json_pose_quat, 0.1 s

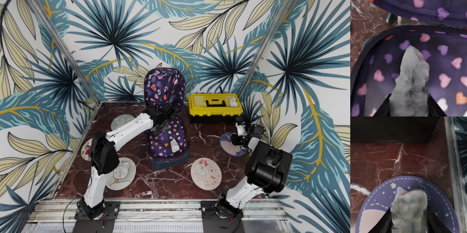R 386 -473 40, 62 4 -78, 4 -100 -1, 44. L 419 23 123, 44 8 -89, 17 -98 0, 45. Camera -38 -61 799, 62 -2 -78, -1 -100 1
{"right": {"position": [0.386, -0.473, 0.040], "rotation": [0.013, -0.944, -0.018, -0.330], "gripper": 0.044}, "left": {"position": [0.419, 0.023, 0.123], "rotation": [0.023, -0.969, -0.085, -0.231], "gripper": 0.045}}

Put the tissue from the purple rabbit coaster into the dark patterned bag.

{"right": {"gripper": 0.038}, "left": {"position": [0.420, 0.031, 0.111], "rotation": [0.051, -0.968, -0.095, -0.225], "gripper": 0.037}}
